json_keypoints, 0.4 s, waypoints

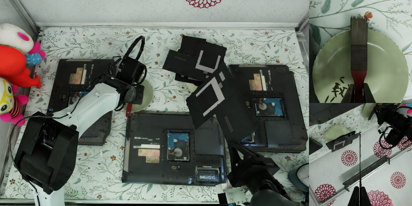R 166 -171 270, 86 28 -42, -2 85 53, 2. L 425 89 43, 39 -7 -92, -21 -98 -1, 12. Camera 54 23 821, 39 -2 -92, -5 -100 0
{"right": {"points": [62.2, -204.6, 319.6, 166.2, -179.8, 264.1, 165.7, -161.5, 275.5]}, "left": {"points": [378.0, 98.0, 152.8, 421.2, 73.3, 42.4, 427.9, 104.8, 42.7]}}

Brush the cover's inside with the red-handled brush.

{"right": {"points": [62.4, -205.0, 319.6, 166.3, -179.2, 264.5, 165.8, -162.2, 275.1]}, "left": {"points": [312.8, 83.9, 246.0, 363.3, 54.7, 140.7, 372.3, 72.5, 142.0]}}
